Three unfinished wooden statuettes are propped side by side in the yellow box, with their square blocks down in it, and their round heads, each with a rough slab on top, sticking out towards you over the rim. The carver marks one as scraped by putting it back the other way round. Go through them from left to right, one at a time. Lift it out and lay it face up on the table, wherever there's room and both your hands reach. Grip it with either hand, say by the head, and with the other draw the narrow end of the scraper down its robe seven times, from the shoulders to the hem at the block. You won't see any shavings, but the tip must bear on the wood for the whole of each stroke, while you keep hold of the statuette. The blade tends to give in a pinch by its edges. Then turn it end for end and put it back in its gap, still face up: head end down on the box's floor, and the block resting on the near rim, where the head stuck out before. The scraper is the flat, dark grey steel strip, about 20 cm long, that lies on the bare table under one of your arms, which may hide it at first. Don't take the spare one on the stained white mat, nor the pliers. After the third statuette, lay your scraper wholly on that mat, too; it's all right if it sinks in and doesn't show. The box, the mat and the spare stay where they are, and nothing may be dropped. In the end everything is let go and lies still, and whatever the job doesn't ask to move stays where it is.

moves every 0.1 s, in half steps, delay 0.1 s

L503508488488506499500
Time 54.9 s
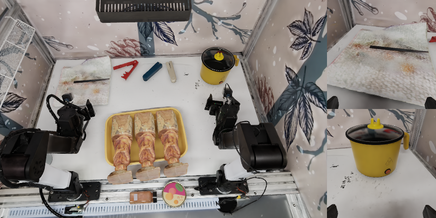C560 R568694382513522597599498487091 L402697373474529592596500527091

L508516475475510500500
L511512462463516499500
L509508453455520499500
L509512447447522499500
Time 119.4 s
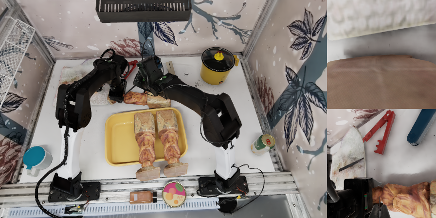C560 R473682394455565561579560495001 L446717393500600508508492599053

R579500490498498493499
R581500489498498493499
R579500488498496493499
R578504484499496494499
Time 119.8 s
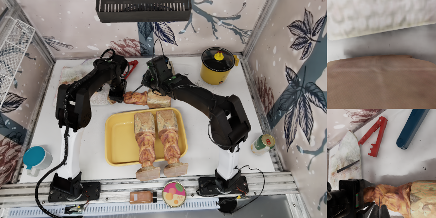C560 R483681394455565561579561494001 L446717393500600508508492599053

R576508483498494493499
R577512481498494493499
R573510481495496495499
R570508476493498494499
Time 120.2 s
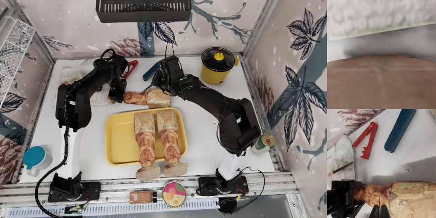C560 R493681393456566561580560493001 L446717393500600508508492599053

R546480478493500494499
R527456482494502492499
R488454489496502493499
R457454500501502496499
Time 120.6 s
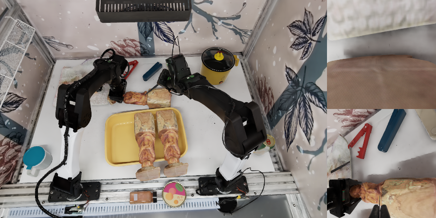C560 R498677392457568560580559491001 L446717393500600508508492599053

R440470502
R428504501499502498500
R430522501
R429522505499504498500
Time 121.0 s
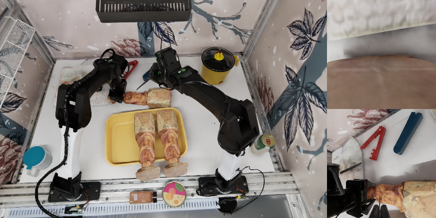C560 R487671393457566561581559493001 L446717393500600508508492599053

R430518508500502500500
R436518509501500502500
R454526510
R467534508503500503500
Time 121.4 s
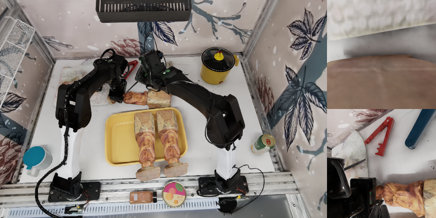C560 R475675394457567560581558493001 L446717393500600508508492599053

R490538508
R507538504
R525534498502500500500
R535514498
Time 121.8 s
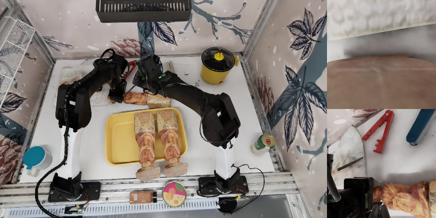C560 R473682394456566560580559494001 L446717393500600508508492599053

R551506492
R568502492499496496499
R580500491497496495499
R583500489498496493499
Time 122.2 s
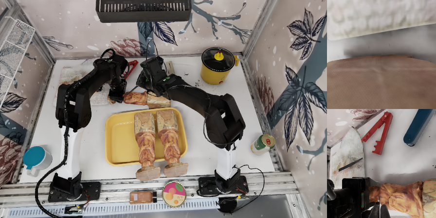C560 R477682394454565561579561495001 L446717393500600508508492599053

R579502486498496493499
R576504483499496494499
R575508481497496495499
R577512481497496495499
